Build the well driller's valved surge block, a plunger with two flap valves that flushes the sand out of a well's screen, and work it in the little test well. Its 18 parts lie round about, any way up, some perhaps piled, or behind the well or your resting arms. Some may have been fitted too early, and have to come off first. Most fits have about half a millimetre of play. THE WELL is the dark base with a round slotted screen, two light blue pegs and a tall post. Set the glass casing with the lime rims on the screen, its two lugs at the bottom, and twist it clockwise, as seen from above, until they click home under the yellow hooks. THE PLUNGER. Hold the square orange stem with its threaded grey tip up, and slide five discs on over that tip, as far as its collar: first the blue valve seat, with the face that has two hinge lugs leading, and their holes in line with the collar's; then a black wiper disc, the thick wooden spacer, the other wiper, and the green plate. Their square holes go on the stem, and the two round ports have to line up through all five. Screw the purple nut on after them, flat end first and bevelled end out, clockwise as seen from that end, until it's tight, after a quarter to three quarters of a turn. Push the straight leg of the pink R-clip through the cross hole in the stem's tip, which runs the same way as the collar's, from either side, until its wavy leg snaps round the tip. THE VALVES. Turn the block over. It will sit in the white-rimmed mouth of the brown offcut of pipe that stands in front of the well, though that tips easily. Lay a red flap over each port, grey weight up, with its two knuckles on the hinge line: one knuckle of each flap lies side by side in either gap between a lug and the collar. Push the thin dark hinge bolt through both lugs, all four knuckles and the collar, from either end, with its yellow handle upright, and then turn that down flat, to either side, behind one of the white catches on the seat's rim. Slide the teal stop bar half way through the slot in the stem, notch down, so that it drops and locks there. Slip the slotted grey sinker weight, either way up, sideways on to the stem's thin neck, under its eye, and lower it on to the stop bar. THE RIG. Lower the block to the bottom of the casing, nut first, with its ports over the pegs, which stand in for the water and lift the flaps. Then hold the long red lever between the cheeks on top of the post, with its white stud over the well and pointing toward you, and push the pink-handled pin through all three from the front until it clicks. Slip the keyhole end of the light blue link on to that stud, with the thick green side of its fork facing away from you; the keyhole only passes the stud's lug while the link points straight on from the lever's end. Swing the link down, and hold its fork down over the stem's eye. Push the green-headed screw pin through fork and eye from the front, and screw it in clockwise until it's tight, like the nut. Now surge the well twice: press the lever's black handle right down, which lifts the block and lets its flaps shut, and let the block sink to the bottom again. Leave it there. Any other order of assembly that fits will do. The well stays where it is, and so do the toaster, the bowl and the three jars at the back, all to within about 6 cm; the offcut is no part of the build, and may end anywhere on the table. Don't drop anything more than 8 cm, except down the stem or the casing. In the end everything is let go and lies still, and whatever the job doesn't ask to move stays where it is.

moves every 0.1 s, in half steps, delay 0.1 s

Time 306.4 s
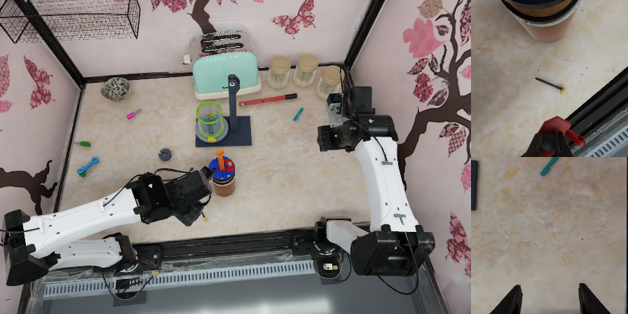C563 R564677354494590543599500513053 L462692311516595528583502445011

L444454539507438488490
L446468541507440490490
L457484550509440488490
L465496556511442489490
L474516567513442489490
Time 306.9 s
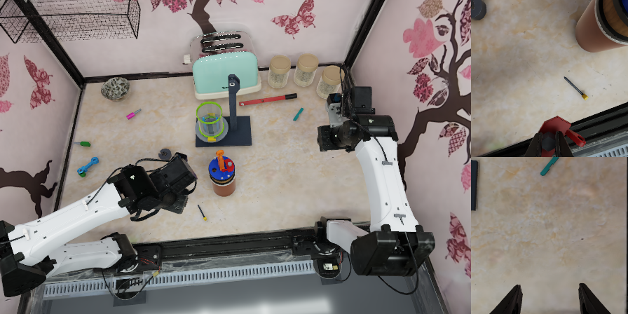C563 R564677354494590543599500513053 L453691316507594532597501474011

L484528575513442489490
L491538582513442489490
L495540586515442489490
L502520568517458489490
L502520570517458489490
